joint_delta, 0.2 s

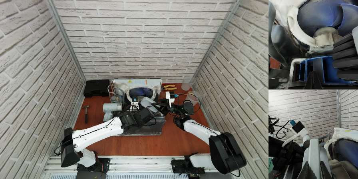R joints 17 80 37 65 -62 29, 288 -69 304, 19 97 18, 97 -16 -18, 16. L joints -63 86 80 -54 -47 -52, 265 51 244, 80 3 -60, 3 -100 -1, 0. Camera -95 53 861, 66 0 -75, 2 -100 2

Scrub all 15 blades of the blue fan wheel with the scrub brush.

R476497477504482496484 L497506496505510504500
